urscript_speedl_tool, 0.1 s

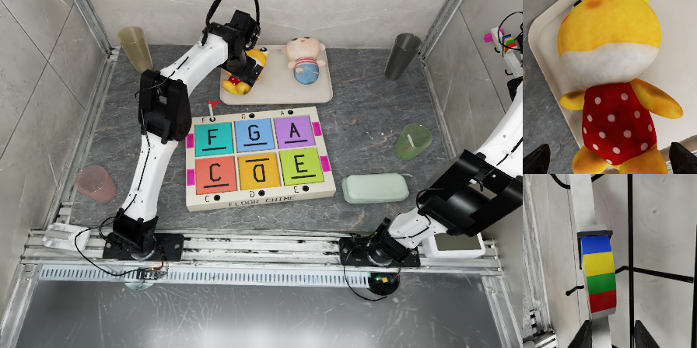R 590 508 439, 66 70 28, 74 -67 -7, 33. L -66 743 744, 3 88 47, 87 21 -46, 91. Camera 840, 0 89 45, 100 -1 0

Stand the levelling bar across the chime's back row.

speedl(in_tool([-0.001, 0.005, -0.005, -0.20, -0.07, -0.08]), a=5) # right
rq_move(163) # right
speedl(in_tool([0.000, 0.000, 0.000, 0.00, 0.00, 0.00]), a=5) # left
rq_move(0) # left
